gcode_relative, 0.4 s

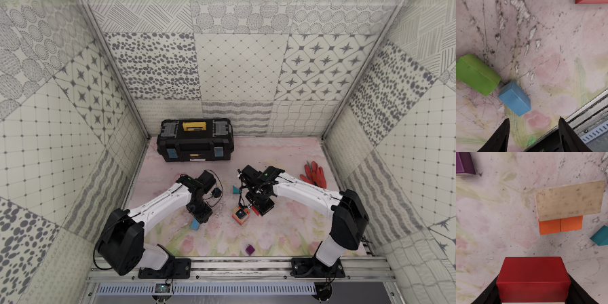R 211 -71 123, 2 3 -100, 80 59 3, 59. L 179 168 102, -5 -7 -100, -72 -69 9, 51. Camera -117 61 903, 63 -1 -78, -1 -100 1

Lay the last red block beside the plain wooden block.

T1 G91 G1 X14.4 Y33.2 Z-9.6 A-0.2 B0.1 C4.3 S48.3
T2 G91 G1 X-3.0 Y20.9 Z-34.8 A3.0 B-0.7 C22.7 S52.4
